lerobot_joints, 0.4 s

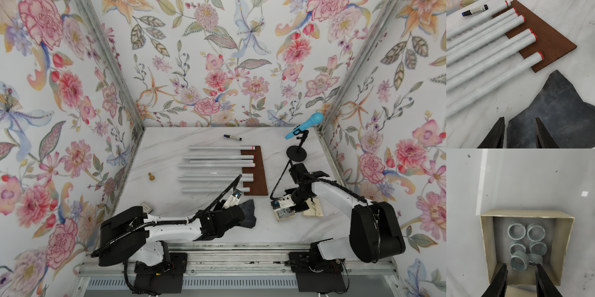R joints 12 81 47 -54 -7 -92, 211 -236 45, -2 13 -99, 97 24 1, 30. L joints -71 80 36 -5 -36 -22, 206 27 93, 73 -30 -61, -50 -85 -18, 33. Camera -133 63 887, 63 0 -77, -1 -100 0
{"right_j1.pos": 11.5, "right_j2.pos": 81.2, "right_j3.pos": 46.5, "right_j4.pos": -54.3, "right_j5.pos": -7.4, "right_j6.pos": -91.7, "right_grip.pos": 32, "left_j1.pos": -70.6, "left_j2.pos": 79.6, "left_j3.pos": 36.2, "left_j4.pos": -5.4, "left_j5.pos": -35.9, "left_j6.pos": -21.8, "left_grip.pos": 35}

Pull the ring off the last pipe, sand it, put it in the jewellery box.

{"right_j1.pos": 11.6, "right_j2.pos": 80.1, "right_j3.pos": 49.3, "right_j4.pos": -59.2, "right_j5.pos": -7.2, "right_j6.pos": -91.6, "right_grip.pos": 29, "left_j1.pos": -56.3, "left_j2.pos": 81.2, "left_j3.pos": 37.0, "left_j4.pos": 4.8, "left_j5.pos": -17.7, "left_j6.pos": -0.2, "left_grip.pos": 35}
